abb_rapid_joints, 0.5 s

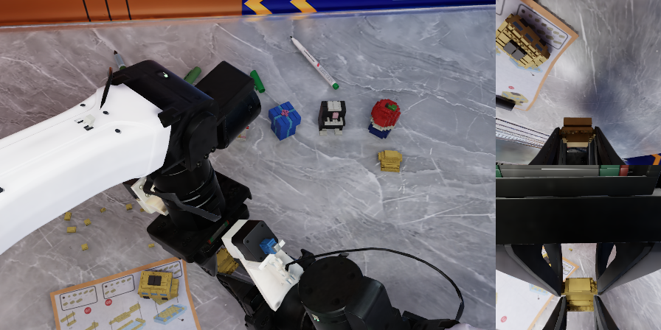R joints 56 91 27 39 5 3, 238 18 82, 58 69 -43, 77 -64 0, 26. L joints -39 111 90 -68 17 -89, 255 38 94, -18 -22 -96, 78 -63 0, 34. Camera -13 17 703, 54 -2 -84, -1 -100 2
T_ROB_R: MoveAbsJ [55.9,91.4,26.6,38.7,4.8,2.8], vmax, fine, tool0;
T_ROB_R: g_MoveTo 25.9;
T_ROB_L: MoveAbsJ [-39.3,111.2,89.8,-68.1,17.1,-89.5], vmax, fine, tool0;
T_ROB_L: g_MoveTo 33.8;

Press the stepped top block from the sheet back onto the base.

T_ROB_R: MoveAbsJ [55.9,91.1,26.6,39.0,4.6,2.8], vmax, fine, tool0;
T_ROB_R: g_MoveTo 0.0;
T_ROB_L: MoveAbsJ [-39.5,112.5,86.7,-64.5,18.0,-89.7], vmax, fine, tool0;
T_ROB_L: g_MoveTo 23.1;
